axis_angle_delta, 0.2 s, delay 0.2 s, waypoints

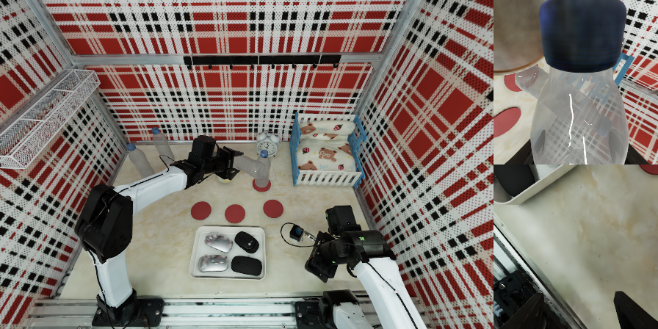R 137 -258 123, 16 22 -96, 85 -53 2, 65. L 471 -20 183, 53 -70 -48, 53 -17 83, 58. Camera -49 -60 796, 64 1 -77, 1 -100 0

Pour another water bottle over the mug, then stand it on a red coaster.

right position: 0.0 0.0 0.0; rotation: 0.20 0.96 0.18 0.7
left position: -3.0 2.6 4.6; rotation: 0.33 -0.87 -0.36 35.8; gripper: 1.8
